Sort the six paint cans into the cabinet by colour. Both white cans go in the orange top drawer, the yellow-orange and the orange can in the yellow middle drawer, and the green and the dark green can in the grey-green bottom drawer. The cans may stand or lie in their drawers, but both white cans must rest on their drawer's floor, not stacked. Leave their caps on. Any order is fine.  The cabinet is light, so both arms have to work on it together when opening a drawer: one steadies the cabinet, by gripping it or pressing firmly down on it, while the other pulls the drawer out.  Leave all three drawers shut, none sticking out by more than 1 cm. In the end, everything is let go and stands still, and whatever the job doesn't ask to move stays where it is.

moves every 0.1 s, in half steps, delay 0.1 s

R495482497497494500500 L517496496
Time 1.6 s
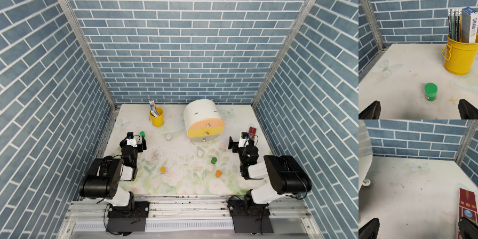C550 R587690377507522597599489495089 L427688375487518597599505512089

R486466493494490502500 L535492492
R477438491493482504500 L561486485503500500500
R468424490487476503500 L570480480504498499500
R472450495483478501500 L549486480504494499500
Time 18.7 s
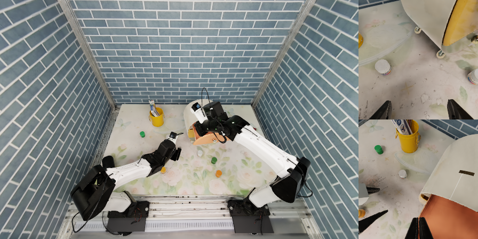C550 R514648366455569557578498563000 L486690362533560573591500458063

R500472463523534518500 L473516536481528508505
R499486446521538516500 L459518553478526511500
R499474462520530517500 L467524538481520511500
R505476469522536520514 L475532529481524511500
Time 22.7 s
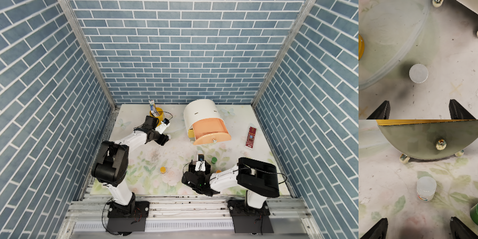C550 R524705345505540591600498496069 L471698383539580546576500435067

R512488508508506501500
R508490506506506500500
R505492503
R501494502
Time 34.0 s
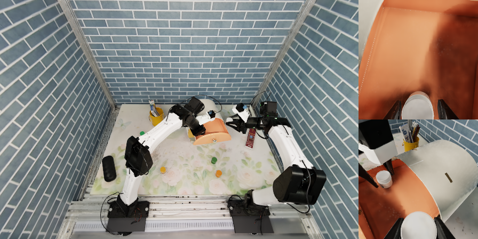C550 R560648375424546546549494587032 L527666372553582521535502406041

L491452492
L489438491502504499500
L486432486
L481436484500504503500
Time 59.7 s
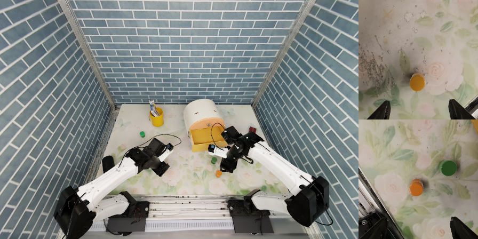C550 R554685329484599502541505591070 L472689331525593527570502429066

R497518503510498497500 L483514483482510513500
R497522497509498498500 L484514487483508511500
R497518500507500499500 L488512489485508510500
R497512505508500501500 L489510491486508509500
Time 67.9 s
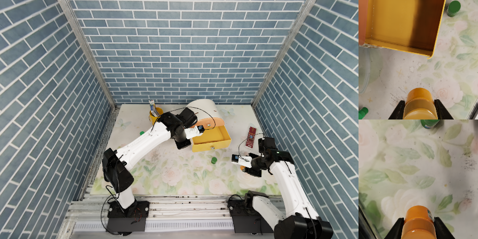C550 R585687331483596524526481595032 L507661353524594525529517406032

R526460556518484500490 L539476530513520510490
R528462555517484499490 L544484534513522512490
R531458555519488497490 L555486540516524510490
R530460554519490497490 L563500541517526511490
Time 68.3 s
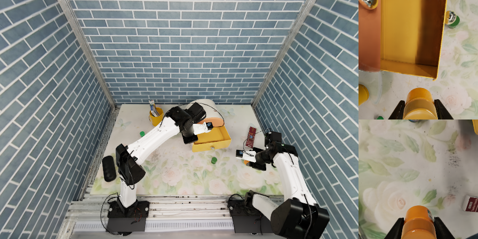C550 R590685336483595526521478595032 L515659358525593527521522405032

R526464549517490499490 L560512541517526514490
R518468540514492501490 L545508535515520511490
R510474531511494501490 L540520535513516510490
R500478521510496502490 L531528534512514508490
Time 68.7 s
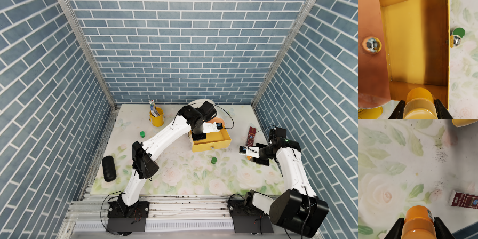C550 R593683340484594529517474595032 L524662362524593529509528404032

R499478517508498504490 L530534535510508505490
R499478517508498504490 L527540535507502502490
R499478517508498504490 L521542534503496500490
R498484513507498502490 L514544532499490498490
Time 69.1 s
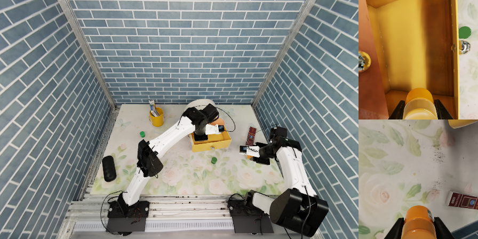C550 R593681341483594531516472595032 L527669365522593529506528404032

R498492507 L510550531497486500490
L508550528494484500490
L505538525497486500490
L503530526499488498490
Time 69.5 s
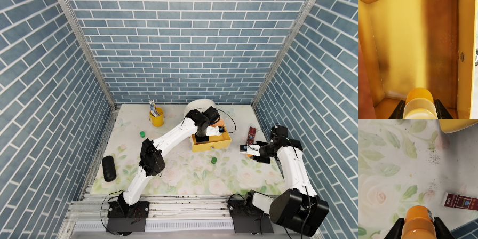C550 R593680342482593532516471594032 L528676366519595526510525404032

L501524526499488498490
L499524527499488498490
L498524525497490500490
L499522524499490498490
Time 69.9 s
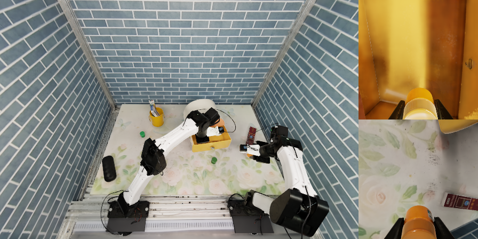C550 R593680342482593532516471594032 L528679367518595526513523404032

L501520523499490498490
L501520523497490497490
L501520523497492497490
L501516523499494498490
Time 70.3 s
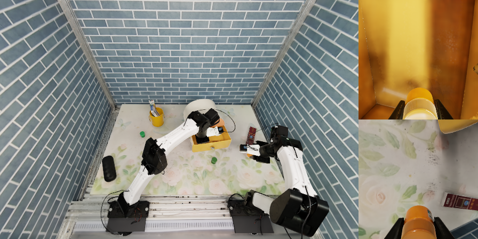C550 R593680342482593532516470594032 L528681368517596524516522404032

L501508520
L500504518
L501498517503496497490
L501496517503496497490
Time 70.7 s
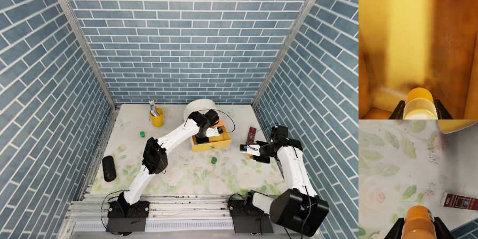C550 R593680342482593532516470594032 L528683368516596524516521404032

L501496517
L500498513
L498502507
hold
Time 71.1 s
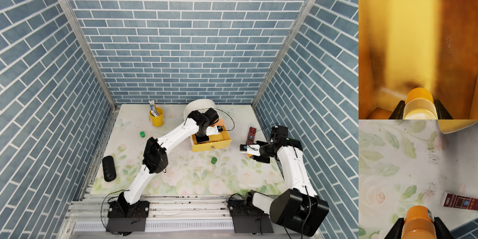C550 R593680342482593532516470594032 L528682370517595525518522404032

hold
hold
L500502500500500500514
L500502500500500500509
L500502500500500500506
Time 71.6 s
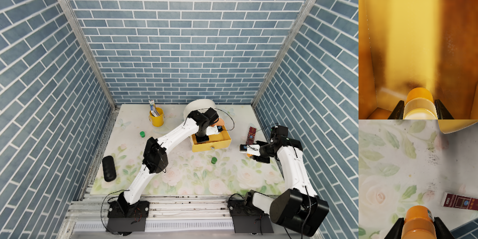C550 R593680342482593532516470594032 L528682370518595525518522404042

hold
hold
L497502497
L497502497
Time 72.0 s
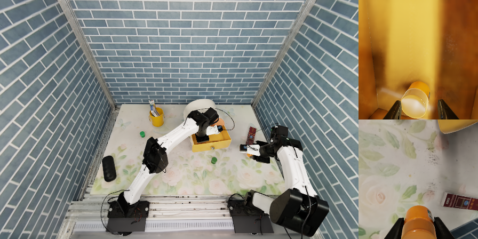C550 R593680342482593532516470594032 L528682370518595525518522404041

L497502497
hold
L499484496503504500500
L498470491507508499500
L498452486510514499500
L497434481513518497500
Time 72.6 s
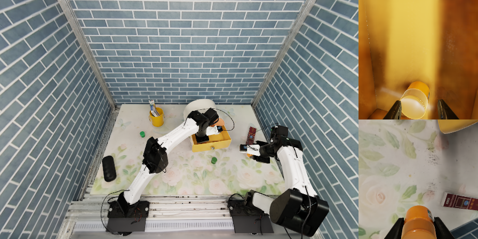C550 R593680342482593532516470594032 L528682370517595525517522404041

L495412478516522497500
L494396474520526496500
L492392472519522497500
L491394471516518497500
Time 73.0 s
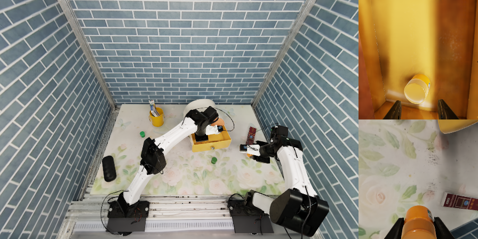C550 R593680342482593532516470594032 L527675369520594529509527404041

L481404474515508496500
L470416473510500494500
L458430475512492490500
L455440478514484483500
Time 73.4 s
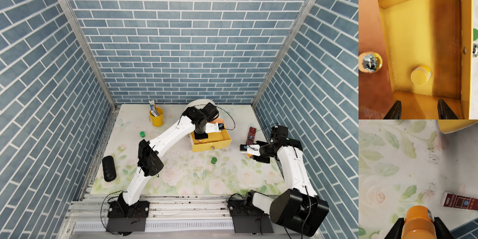C550 R593680342482593532516470594032 L524666366522592532509531405041

L454452486518476477500
L463450500523470468500
R492486509500500497490 L471452509526468462500
R486472520500498494490 L470454515529464460500
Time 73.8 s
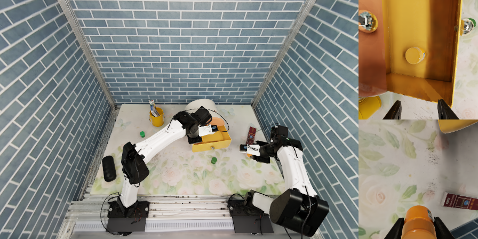C550 R593680343483593532516470594032 L515665361523590538521533408041

R472454534502496490490 L471456519529464460500
R461448541500494487490 L473458520528464458500
R468462527497498490490 L484456521524472464500
R469464526494500490490 L487458522524474467500
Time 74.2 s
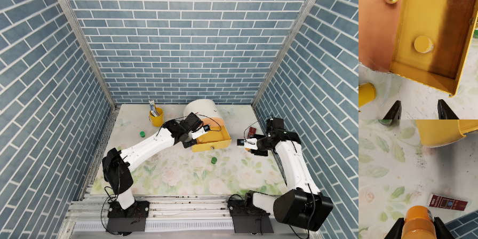C550 R588671351486593535507465594032 L509666360528583549540536416041

R468464527493500488490 L488460520524474467500
R457454536493498485490 L482468515523474468500
R451456538494498484490 L479468515523472465500
R449464535491498484490 L480466517524472464500
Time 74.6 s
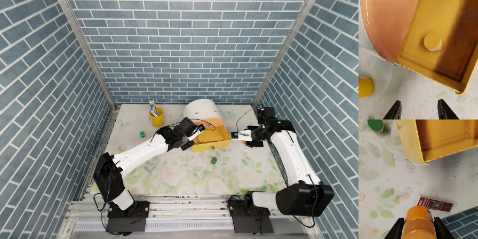C550 R580662359492594534500466594032 L505668360530576557554536424041

R449470533490498482490 L483466517524472464500
R446482532490498482490 L483470517526472462507
R442490531489498481490 L483472517528470458507
R451498520489500483490 L486470517526474462505
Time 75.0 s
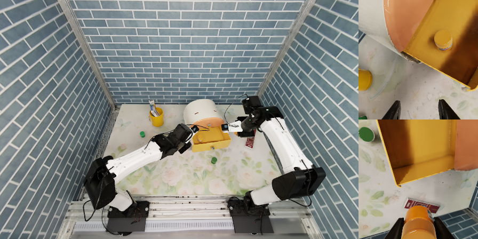C550 R569658367498595531492469595032 L501672360531569566568533434046

R446510520490500485490 L487470519528472458505
R443518519490500485490 L490472519531470453505
R459516511493500488490 L493470516526476460500
R462528511494500490490 L493472516528476458500
